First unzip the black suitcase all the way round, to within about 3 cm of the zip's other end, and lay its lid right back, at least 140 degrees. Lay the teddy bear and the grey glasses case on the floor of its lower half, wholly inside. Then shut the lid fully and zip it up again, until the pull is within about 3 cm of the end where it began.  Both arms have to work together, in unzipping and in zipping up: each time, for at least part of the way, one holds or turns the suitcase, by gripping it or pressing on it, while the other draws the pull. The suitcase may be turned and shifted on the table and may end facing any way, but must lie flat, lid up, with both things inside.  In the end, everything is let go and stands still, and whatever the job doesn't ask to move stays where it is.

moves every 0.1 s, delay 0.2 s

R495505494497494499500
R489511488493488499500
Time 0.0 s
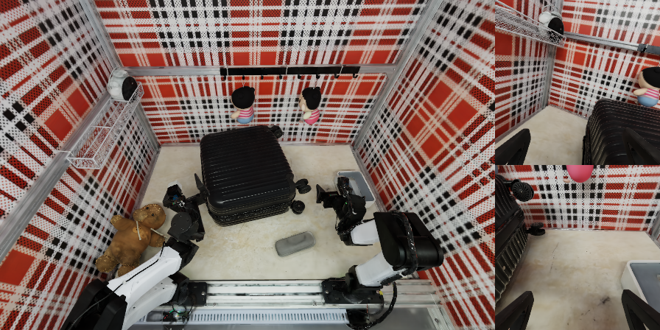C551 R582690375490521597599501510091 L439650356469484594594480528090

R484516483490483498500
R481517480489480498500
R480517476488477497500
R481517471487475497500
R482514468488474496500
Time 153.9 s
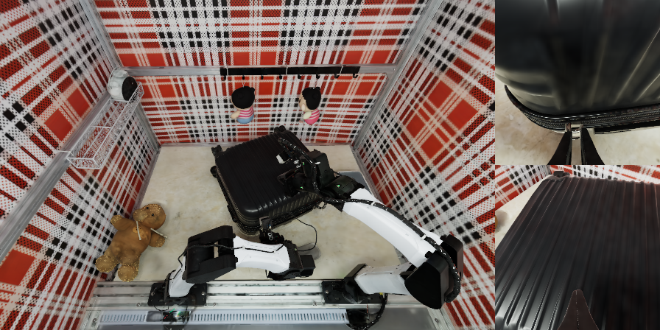C551 R524659361447562558577506564000 L508694327477548585597500526008

R519526507502509492500
R521526504500509491500
R522525502499509489500
R525528499496509488500
R525530498495509487500
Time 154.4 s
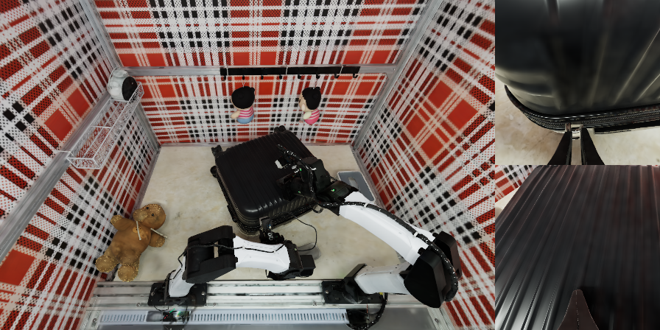C551 R524664361447562558577506564000 L508694327477548585597500526008

R527532496494509486500
R528534494493509485500
R529536493491509484500
R529535493486508480500
R529532494481508476500
R529532493477508472500
R530533491475507471500
R532534489475507470500
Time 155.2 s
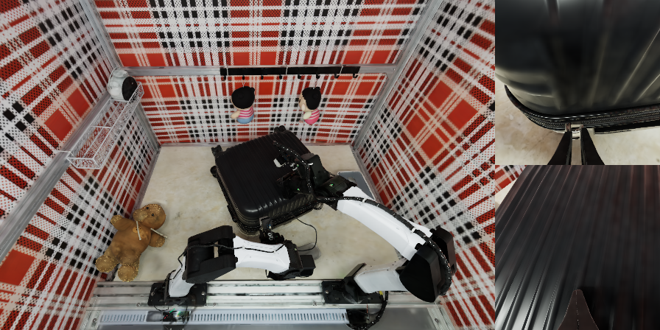C551 R523664362452571551577507563000 L508694327477548585597500526008

R532534487474506469500
R533535487473505468500
R533536486473505467500
R533535486479504472500
R534535485485504476500
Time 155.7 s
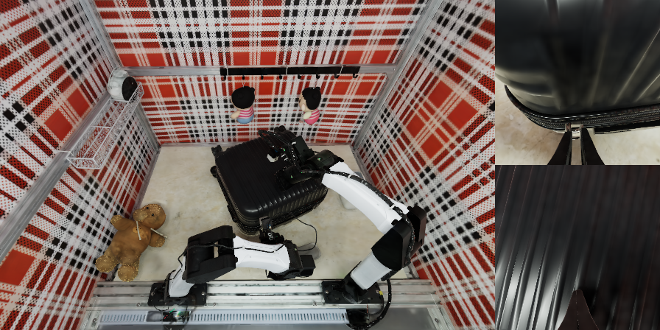C551 R523664363466589530579510561000 L508694327477548585597500526008

R533534486490503479500
R533534487491503479500
R533534487491503479500
R533534487491503479500
R533534487491503479500
R533534487491503479500
R533534487491503479500 L500500501500500500514
R533534487491503479500 L500500501500500500509
R533534487491503479500 L501500500500500500506
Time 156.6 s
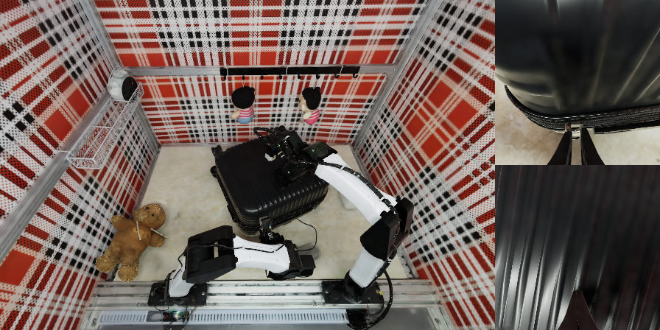C551 R523664363468591527579510560000 L508694327477548585597500526009

R533534487491503479500 L501507499
R533534487491503479500 L500513498
R532534487491503479500 L500513498
R533534487491503479500 L500513498
R533534487491503479500 L500513498
R533534487491503479500 L500512498
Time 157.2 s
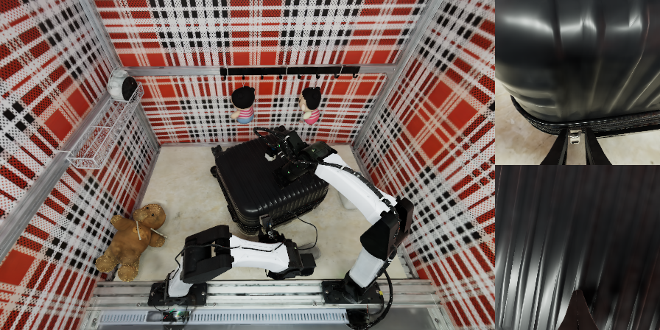C551 R523664363468591527579510560000 L508691328478546586597499525016

R533534487491503479500 L499511498
R533534487491503479500 L498507499
R533534487491503479500 L499503499
R533534487491503479500 L499501500
R532534487491503479500
